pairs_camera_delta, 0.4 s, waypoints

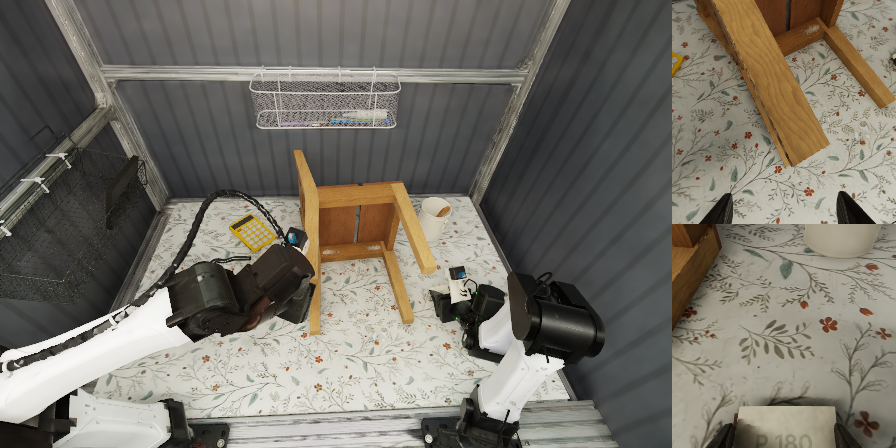R 303 194 899, -21 -29 93, 97 -17 17, 54. L -78 123 612, 25 3 97, 92 29 -24, 58. Camera 805, 2 -68 -73

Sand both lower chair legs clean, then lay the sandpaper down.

R: position x=+2 y=+9 z=+3 rotation rx=-1.1 ry=+0.7 rz=+1.4 grip=-4 | L: position x=-11 y=-7 z=-17 rotation rx=+4.9 ry=+9.0 rz=+4.9
